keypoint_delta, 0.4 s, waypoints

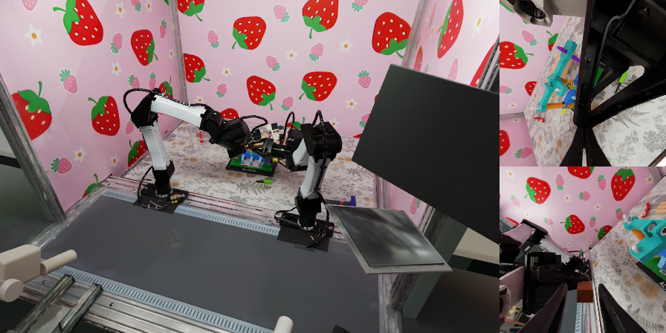R 15 677 1103, -96 -1 29, 18 77 62, 45. L -26 684 1099, 42 66 63, 27 57 -78, 5. Camera 872, 0 58 82, 100 0 0

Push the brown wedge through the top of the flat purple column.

R500500500509534531493465476 L500500500499497504502502496
